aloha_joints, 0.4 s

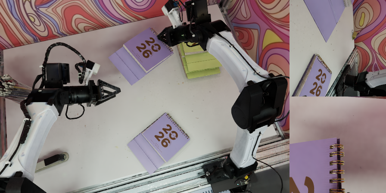R joints 5 125 108 -34 -30 1, 551 -173 154, 52 54 -67, 36 -84 -40, 14. L joints -15 109 83 -42 63 -20, 361 57 176, -5 -91 -41, -11 -40 91, 60. Camera 142 4 790, 28 -7 -96, -25 -97 0
[-0.260, 1.895, 1.447, -0.727, 1.096, -0.346, 0.61, 0.092, 2.176, 1.884, -0.589, -0.521, 0.026, 0.15]

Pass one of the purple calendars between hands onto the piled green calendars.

[-0.277, 1.931, 1.306, -0.276, 1.187, -0.644, 0.62, -0.050, 2.190, 1.966, -0.888, -0.764, -0.332, 0.00]
